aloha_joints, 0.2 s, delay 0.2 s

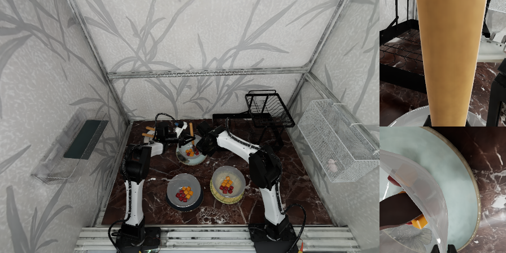R joints 35 121 100 -50 -5 75, 391 -15 90, 23 26 -94, -60 -72 -35, 7. L joints -13 127 78 32 69 4, 461 33 144, 11 -99 -11, -97 -13 21, 17. Camera -132 36 904, 67 1 -75, -3 -100 -4
[-0.231, 2.212, 1.358, 0.556, 1.210, 0.068, 0.18, 0.609, 2.108, 1.751, -0.875, -0.085, 1.317, 0.07]

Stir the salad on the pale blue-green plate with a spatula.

[-0.158, 2.104, 1.200, 0.564, 1.229, 0.233, 0.00, 0.609, 2.107, 1.751, -0.876, -0.085, 1.316, 0.02]
